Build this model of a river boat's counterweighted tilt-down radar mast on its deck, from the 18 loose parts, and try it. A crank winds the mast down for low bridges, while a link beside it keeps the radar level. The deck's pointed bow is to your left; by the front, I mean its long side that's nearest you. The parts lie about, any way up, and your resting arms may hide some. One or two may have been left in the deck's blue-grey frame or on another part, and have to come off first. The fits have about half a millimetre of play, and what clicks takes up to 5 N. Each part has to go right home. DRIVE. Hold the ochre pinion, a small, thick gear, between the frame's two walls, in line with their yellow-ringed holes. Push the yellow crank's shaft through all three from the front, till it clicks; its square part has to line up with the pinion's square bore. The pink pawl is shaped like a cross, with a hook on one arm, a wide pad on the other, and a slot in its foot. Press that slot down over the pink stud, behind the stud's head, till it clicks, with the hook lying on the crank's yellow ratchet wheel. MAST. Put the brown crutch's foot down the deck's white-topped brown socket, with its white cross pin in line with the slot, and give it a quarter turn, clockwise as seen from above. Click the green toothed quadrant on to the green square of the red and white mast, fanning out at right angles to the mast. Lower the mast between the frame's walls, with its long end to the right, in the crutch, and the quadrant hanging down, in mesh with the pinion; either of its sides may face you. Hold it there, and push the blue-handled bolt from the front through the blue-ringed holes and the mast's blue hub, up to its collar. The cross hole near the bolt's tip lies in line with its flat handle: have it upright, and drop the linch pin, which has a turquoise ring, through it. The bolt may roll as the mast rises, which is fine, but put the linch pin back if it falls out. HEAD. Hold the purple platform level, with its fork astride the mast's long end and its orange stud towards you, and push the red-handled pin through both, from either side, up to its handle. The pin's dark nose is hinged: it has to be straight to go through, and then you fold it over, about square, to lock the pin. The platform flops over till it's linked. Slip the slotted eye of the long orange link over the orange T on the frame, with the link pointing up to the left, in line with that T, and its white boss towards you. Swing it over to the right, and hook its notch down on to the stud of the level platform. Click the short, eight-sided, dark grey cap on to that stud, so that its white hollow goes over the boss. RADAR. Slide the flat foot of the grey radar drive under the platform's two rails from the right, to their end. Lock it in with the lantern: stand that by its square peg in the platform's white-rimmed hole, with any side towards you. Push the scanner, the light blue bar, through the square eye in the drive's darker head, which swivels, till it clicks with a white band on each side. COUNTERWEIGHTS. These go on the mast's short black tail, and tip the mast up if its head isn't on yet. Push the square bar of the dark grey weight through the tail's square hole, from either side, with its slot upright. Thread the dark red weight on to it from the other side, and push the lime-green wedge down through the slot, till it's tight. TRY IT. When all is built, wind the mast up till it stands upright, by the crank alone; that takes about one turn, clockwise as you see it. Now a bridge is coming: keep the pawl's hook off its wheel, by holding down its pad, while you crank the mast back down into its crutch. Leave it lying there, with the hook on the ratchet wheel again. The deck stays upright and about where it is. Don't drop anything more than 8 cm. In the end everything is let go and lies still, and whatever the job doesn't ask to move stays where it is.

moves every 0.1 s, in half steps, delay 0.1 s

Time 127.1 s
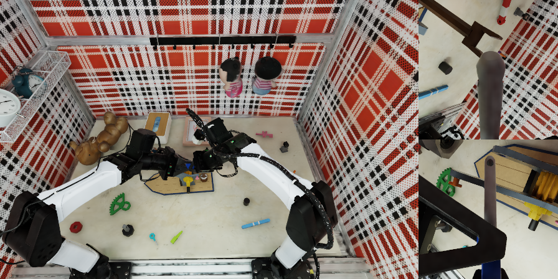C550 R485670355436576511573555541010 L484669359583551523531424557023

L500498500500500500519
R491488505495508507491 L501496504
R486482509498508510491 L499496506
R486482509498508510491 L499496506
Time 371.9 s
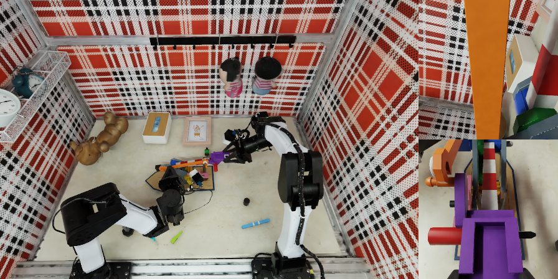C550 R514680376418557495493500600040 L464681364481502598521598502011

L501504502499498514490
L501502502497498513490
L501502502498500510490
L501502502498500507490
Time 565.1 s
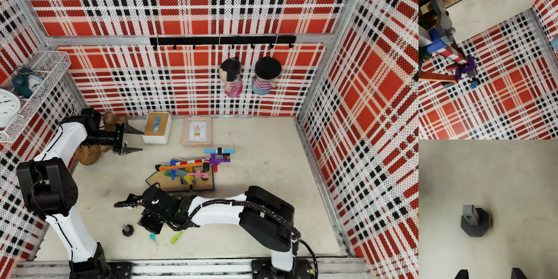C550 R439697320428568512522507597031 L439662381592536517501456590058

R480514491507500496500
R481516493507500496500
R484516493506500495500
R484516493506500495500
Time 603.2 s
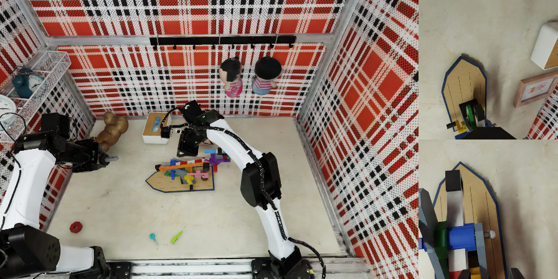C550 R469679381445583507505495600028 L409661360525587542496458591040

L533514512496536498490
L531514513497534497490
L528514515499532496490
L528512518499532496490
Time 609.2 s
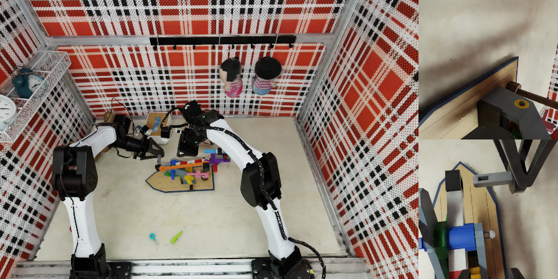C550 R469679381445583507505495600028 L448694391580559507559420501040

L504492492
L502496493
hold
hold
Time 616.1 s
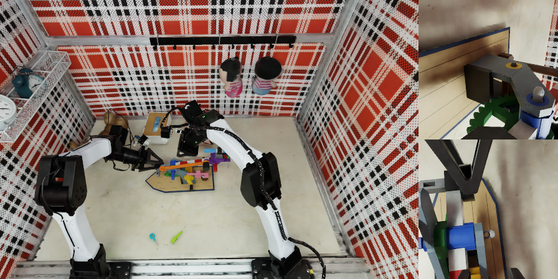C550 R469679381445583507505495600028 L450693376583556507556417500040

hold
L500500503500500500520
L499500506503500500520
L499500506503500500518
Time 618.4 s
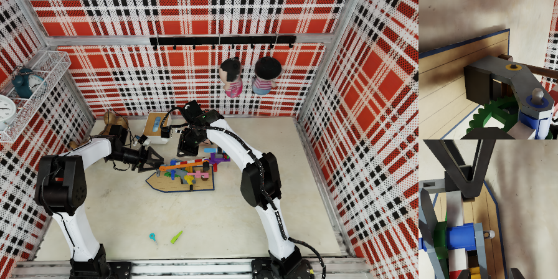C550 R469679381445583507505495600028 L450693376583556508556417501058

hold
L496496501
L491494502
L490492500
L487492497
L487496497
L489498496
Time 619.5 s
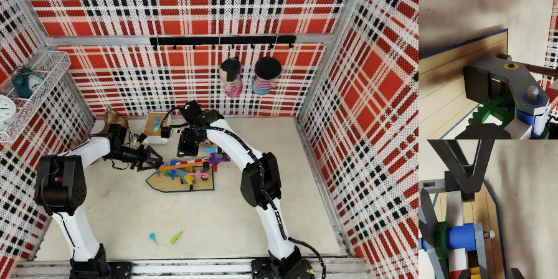C550 R469679381445583507505495600028 L449692376583556507556417499058

L494498499
hold
hold
hold
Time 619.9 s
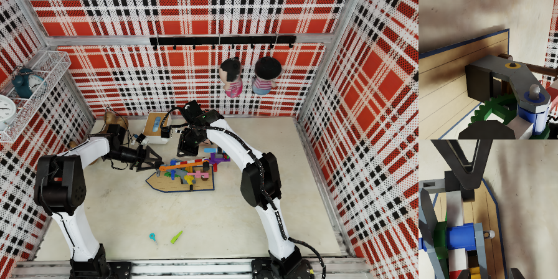C550 R469679381445583507505494600028 L448692376582556508556417500058

hold
L492492499
L483486498
L469476497
L459470495
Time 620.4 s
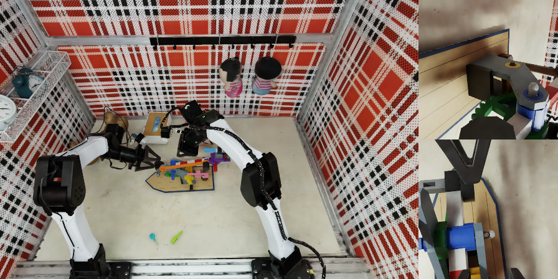C550 R469679381445583507505494600028 L446691377582556508556417500058

L463472489
L470478483
L480490475494500499500
L485494473494500502500
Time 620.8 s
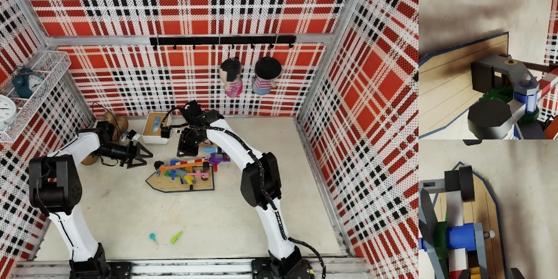C550 R469679381445583507505494600028 L440687377582557510557418500058

L484494474495498504500
L483494473497496505500
L479494471498496507500
L476492468499494508500
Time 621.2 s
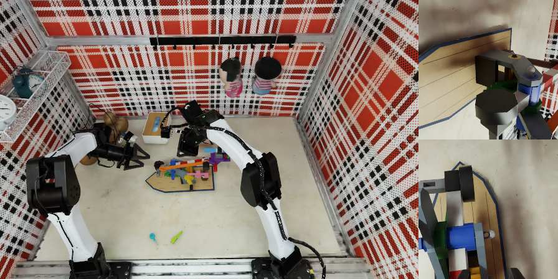C550 R469679381445583507505494600028 L437687375581557510557418503058

L474492469499494511500
L474496469497494513500
L474498469496496511500
L473500468496496511500
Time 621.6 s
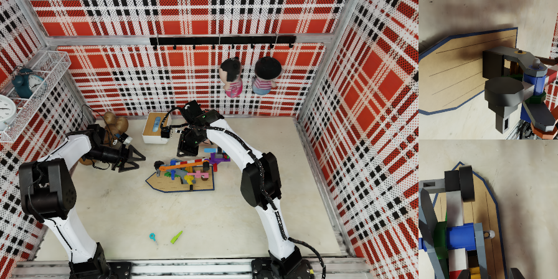C550 R469679381445583507505494600028 L433686372579561512560421505058

L472502466496494511500
L473502465495494512500
L473500465495494512500
L473500465495494512500
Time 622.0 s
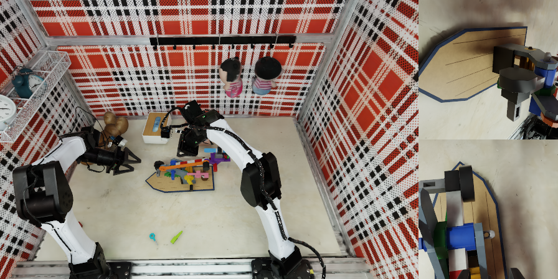C550 R469679381445583507505494600028 L428686369576564514563423508058

L472504463495494512500
L474504462495494512500
L475504464495494512500
L475504464495496512500
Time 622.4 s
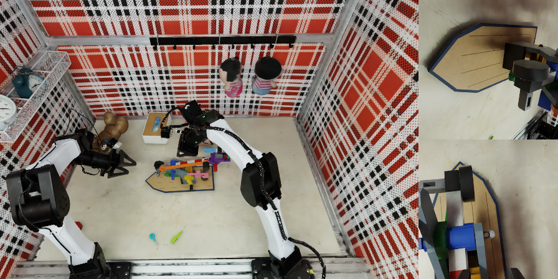C550 R469679381445583507505494600028 L424686366573567515566426512058

L475504464495496512500
L474506462493494514500
L475506461493494514500
L475506461493494514500
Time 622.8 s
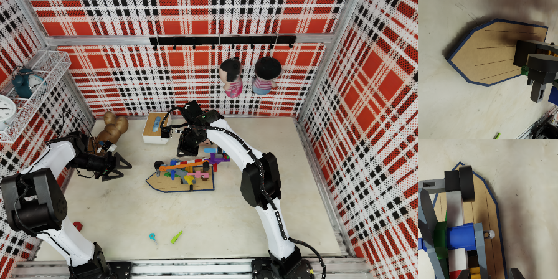C550 R469679381445583507505494600028 L420687363569571517569429515058

L475508461492494512500
L475508461492494512500
L477510460492494512500
L477508460492494512500
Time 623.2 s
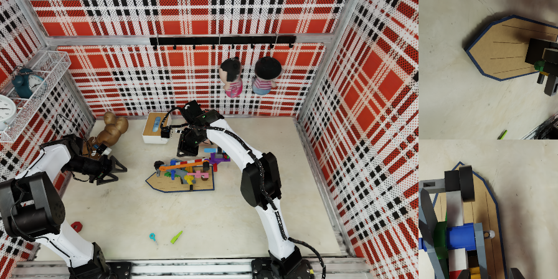C550 R469679381445583507505494600028 L416688360565574517571433520058

L477508460490494513500
L477508460490494513500
L478510458490494513500
L477510457490494513500
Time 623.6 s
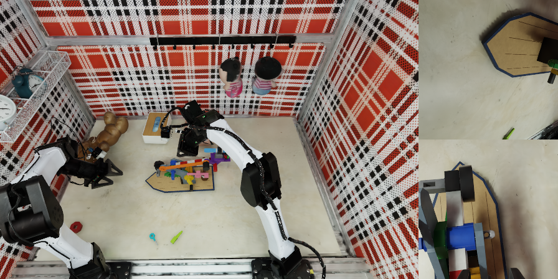C550 R469679381445583507505494600028 L411689356560578518574438525058

L478510458490494513500
L477510460490494513500
L478512458489494512500
L478512458489494512500
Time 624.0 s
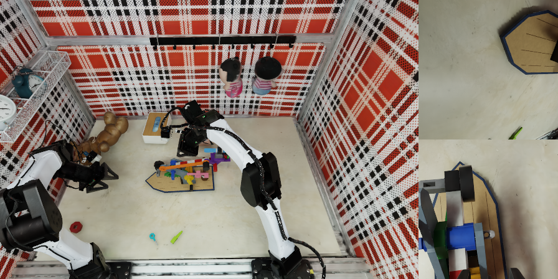C550 R469679381445583507505494600028 L408690353556581518576441529058

L478512458489494512500
L478512458489494512500
L478512458487494513500
L477512457487494513500
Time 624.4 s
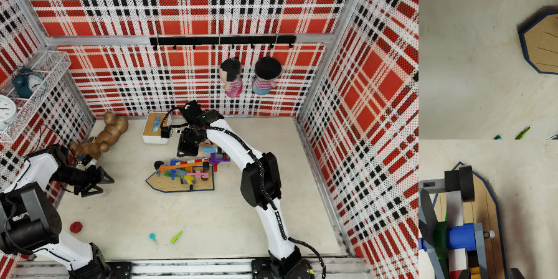C550 R469679381445583507505494600028 L404691349552584517577446533058

L479512455487494513500
L479512455487494513500
L480512457486494512500
L478514458486494512500
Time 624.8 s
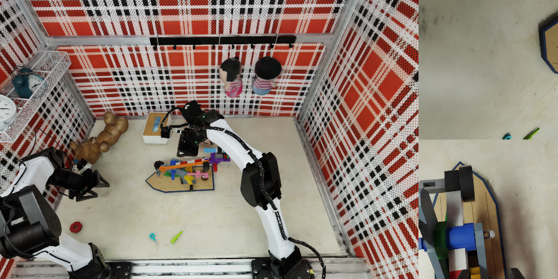C550 R469679381445583507505494600028 L400692345547587515578451538058

L478514458486494512500
L479514455485494513500
L479512455485494513500
L480512457485494513500
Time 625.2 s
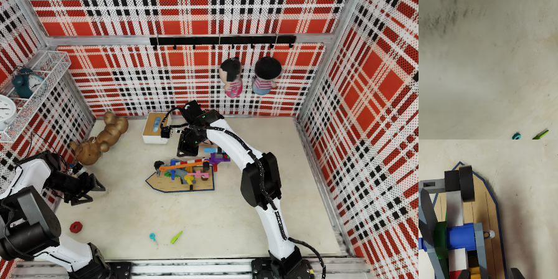C550 R469679381445583507505494600028 L396694341542590513579457544058

L480512457485492513500
L480514457485492513500
L479514455485492513500
L477512457483492511500
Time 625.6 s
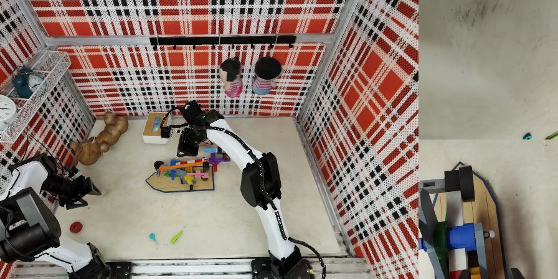C550 R469679381445583507505494600028 L392696338537593510580463548058

L477512457483492511500
L478512458483492511500
L478514458483492511500
L480514457482490513500
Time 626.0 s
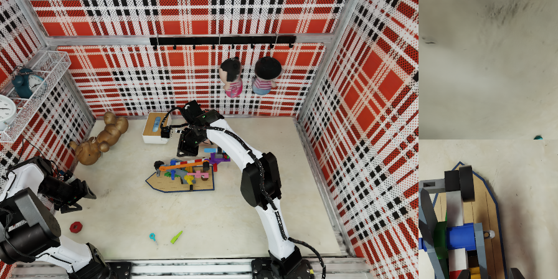C550 R469679381445583507505494600028 L388697335532594507579469552058

L478514458482490513500
L478514458482490513500
L477514460482490513500
L475514458482488513500
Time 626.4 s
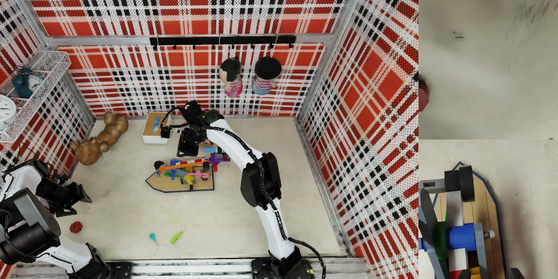C550 R469679381445583507505494600028 L384698332528596504579475556058

L475514461481488511500
L477514462481488511500
L476516465482490510500
L476516465482490510500
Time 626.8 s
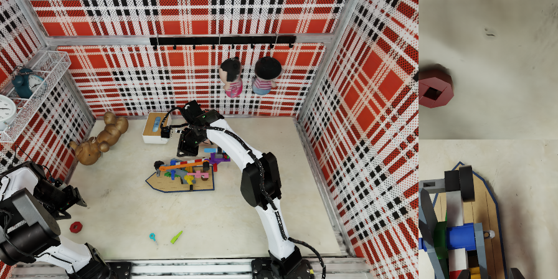C550 R469679381445583507505494600028 L380699328523597500578482560058

L476516468482488510500
L477516469482490510500
L476516471483490511500
L473516473483490511500
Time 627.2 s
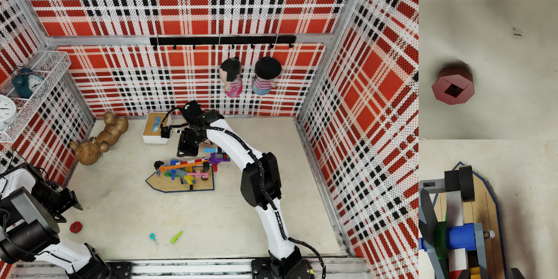C550 R469679381445583507505494600028 L377701325520598495576488563058

L472514476485488513500
L472514479483488511500
L476512484488490510500
L477510488489492509500
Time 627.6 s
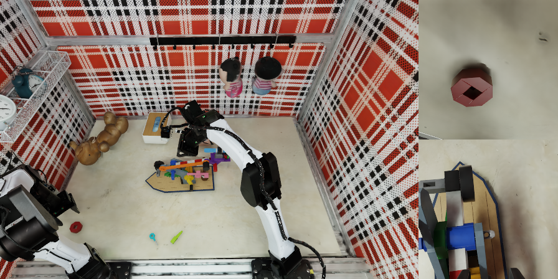C550 R469679381445583507505494600028 L373703323517598490574494567058

L482504491492494509500
L486502493494494508500
L489502493495494507500
L492502494495494507500
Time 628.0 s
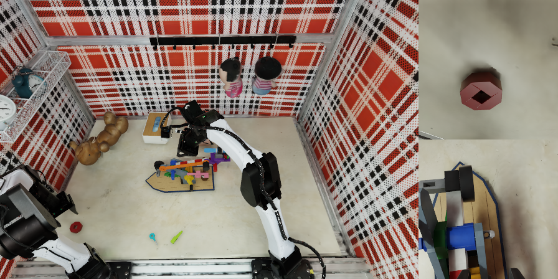C550 R469679381445583507505494600028 L372703323516598489574495567058

L492502494495494507500
L494502492495494507500
L495500494495496504500
L498500494
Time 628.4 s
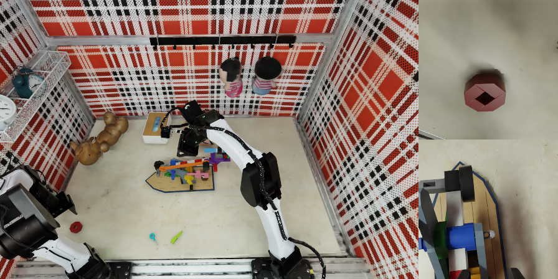C550 R469679381445583507505494600028 L371703322514598488573498569058

L499500496
hold
hold
hold
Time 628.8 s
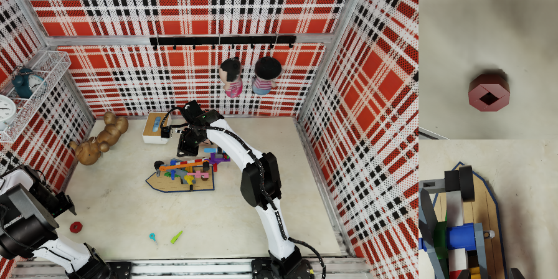C550 R469679381445583507505494600028 L371703322513598488572499569058

L497514505503502503500
L490526513506502508500
L498544507505502506500
L507556499503502503500
L513558494500504500500
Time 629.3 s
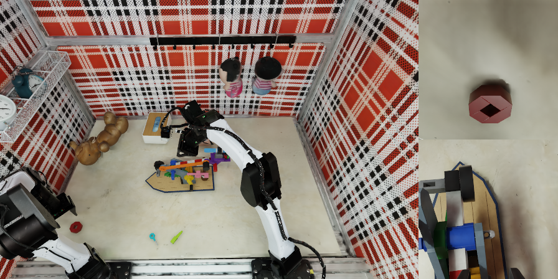C550 R469679381445583507505494600028 L371708322511599489572499569058

L512554495
L509546498500504500500
L509538498500502497500
L509530498
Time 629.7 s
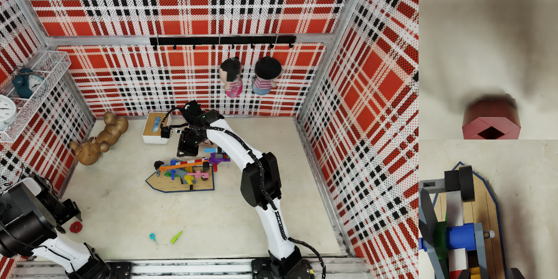C550 R469679381445583507505494600028 L372714320512598488572499569058

L512524495497504497500
L510516497
L509512498
L507510499
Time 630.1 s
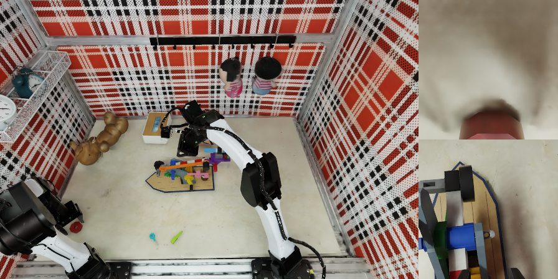C550 R469679381445583507505494600028 L373717320513598487572499569058

L509508498
L509508498
L509508498
L507506496
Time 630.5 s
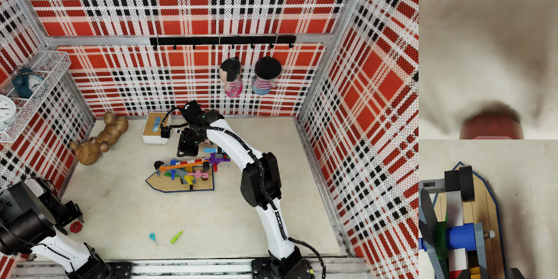C550 R469679381445583507505494600028 L373717320513598487572499569058

L504504499
hold
hold
L501500502502500499460
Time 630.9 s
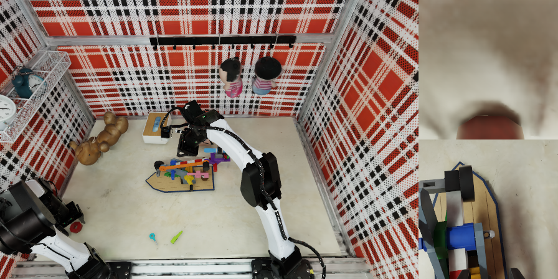C550 R469679381445583507505494600028 L373718319514598487573499569058

L500500500502500499460
L500500500500500500460
L500500500500500500461
L500500500500500500461
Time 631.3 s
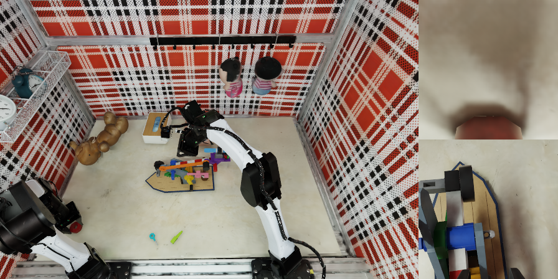C550 R469679381445583507505494600028 L374718319514598487573499569040

L500500500500500500461
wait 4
L500492500
L500484500
L500476500
L500466500
L500458500
L497454503
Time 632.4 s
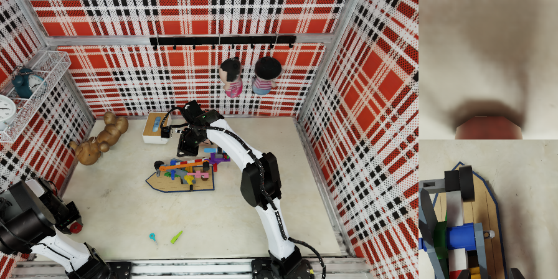C550 R469679381445583507505494600028 L374717319515598486573499569040

L498452501
L500452500
L506454498501500504490
L512456498
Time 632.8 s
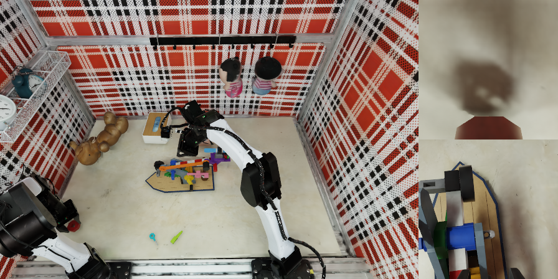C550 R469679381445583507505494600028 L374713319514598486573499569040

L516458497501502507490
L517460496499500508490
L519462495499500511490
L520462493499498514490
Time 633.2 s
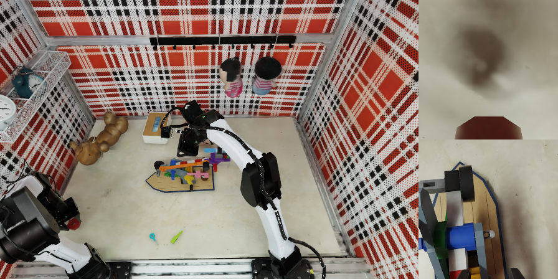C550 R469679381445583507505494600028 L376708320510599487575501566040

L524464491498498517490
L525466490497498518490
L525470490498498520490
L524470491499500521490
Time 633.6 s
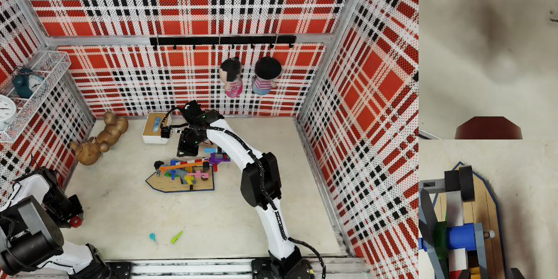C550 R469679381445583507505494600028 L380705320503599487577506563040

L524470491504500523490
L522470492506500526490
L519470495510502528490
L517472496511502529490
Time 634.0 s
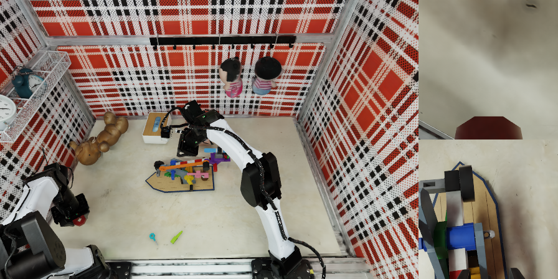C550 R469679381445583507505494600028 L385701321491599491580513559040

L516474497513504531490
L513474500516506531490
L513476503516508531490
L508474506518508532490
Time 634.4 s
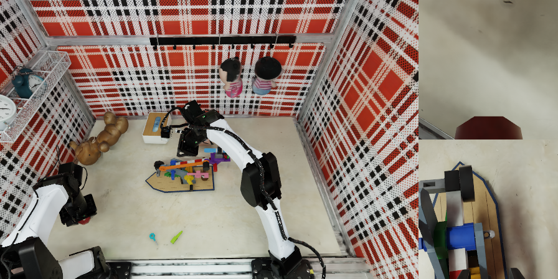C550 R469679381445583507505494600028 L390699321479598498583519553040

L508476509521510532490
L505478512523512531490
L503478516523514531490
L501478520524516529490
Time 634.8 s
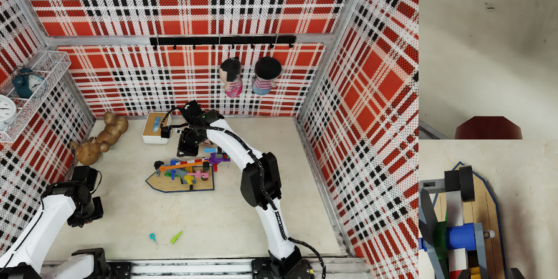C550 R469679381445583507505494600028 L394697321468595507586526544040

L501478523524518529490
L502478524525520526490
L502478527525520526490
L501478530525520526490
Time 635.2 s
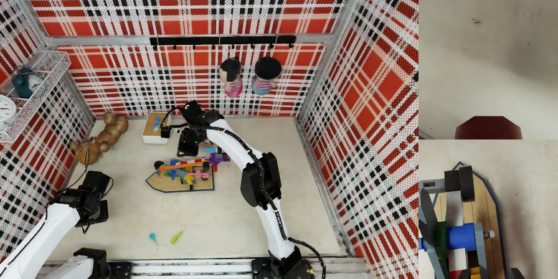C550 R469679381445583507505494600028 L397696322460589520589533531040

L504478533525522526490
L505478535523522525490
L507476536523522525490
L507476536524522522490
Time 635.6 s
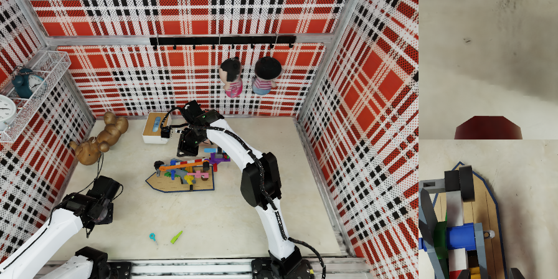C550 R469679381445583507505494600028 L400697324455584531589541519040

L509476536524522522490
L509474536524522522490
L511474538522520521490
L511474538524520519490
